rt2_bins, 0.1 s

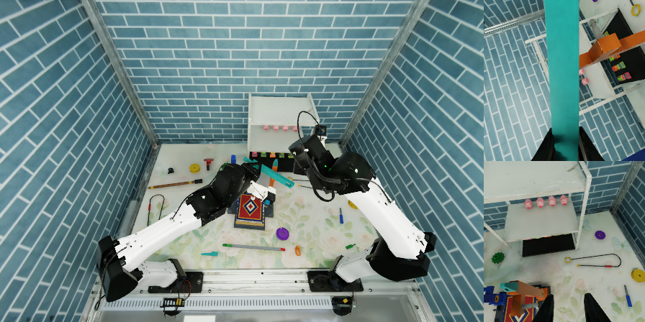R 295 -165 393, 80 -16 -57, -19 -98 0, 31. L 299 -2 343, 79 -56 -25, -4 36 -93, 22. Camera -122 58 892, 63 -1 -78, -1 -100 0

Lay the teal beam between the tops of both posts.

0 128 128 128 128 128 128 170 128 128 128 128 129 128 255
